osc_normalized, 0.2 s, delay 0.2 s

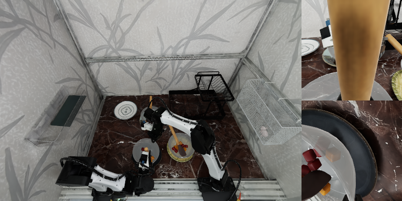R 241 42 91, -26 23 -94, 72 -60 -34, 6. L 145 76 149, 97 -22 -6, -22 -98 0, 17. Camera -132 36 904, 67 1 -75, -3 -100 -4

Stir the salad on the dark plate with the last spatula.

[0.000, 0.000, 0.000, 0.000, 0.000, 0.000, 0.96, 0.114, 0.070, 0.007, -0.049, 0.003, 0.137, 1.00]
